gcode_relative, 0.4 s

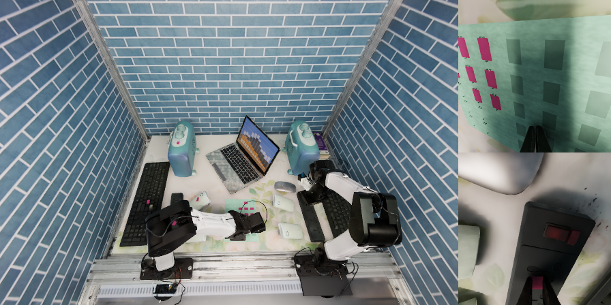R 254 -322 44, 2 0 -100, 27 -96 1, 11. L 167 20 15, 43 -4 -90, -90 1 -43, 0. Camera -129 64 884, 64 -1 -77, -2 -100 0

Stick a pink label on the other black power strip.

T1 G91 G1 X-0.5 Y-0.1 Z3.2 A0.2 B0.1 C-0.1 S24.0
T2 G91 G1 X-0.3 Y0.5 Z0.0
